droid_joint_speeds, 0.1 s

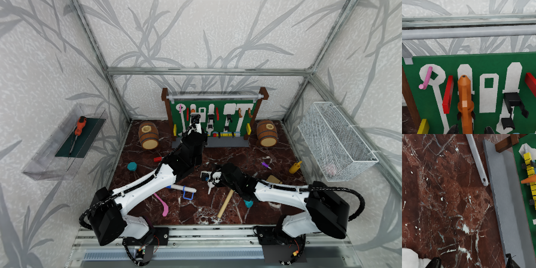R joints 52 83 39 11 13 -48, 273 -5 121, 66 52 -54, 70 -16 70, 52. L joints -46 80 65 10 -48 -1, 373 84 356, 100 1 -7, 1 -100 -3, 19. Camera -116 67 883, 64 -1 -77, -1 -100 1

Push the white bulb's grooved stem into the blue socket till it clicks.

[0.37, 0.23, 0.30, -0.29, 0.04, 0.46, 0.46, -0.02, -0.01, -0.01, 0.00, -0.02, 0.00, 0.79]
